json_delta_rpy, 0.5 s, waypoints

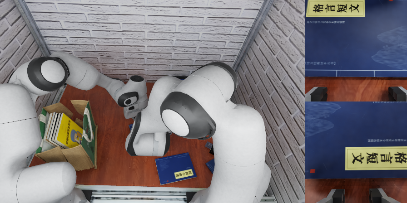R 316 -57 21, 14 6 -99, 38 -93 -1, 29. L 470 9 21, -16 -7 -99, -38 92 0, 75. Camera -115 -40 891, 63 -1 -78, 1 -100 3

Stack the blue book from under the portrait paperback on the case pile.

{"right": {"position": {"x": 1.9, "y": -0.1, "z": 0.2}, "rotation": {"roll": -0.2, "pitch": -0.6, "yaw": 0.1}, "grip": 0.38}, "left": {"position": {"x": 1.0, "y": -0.5, "z": -0.2}, "rotation": {"roll": 0.1, "pitch": 0.0, "yaw": -0.1}, "grip": 1.00}}
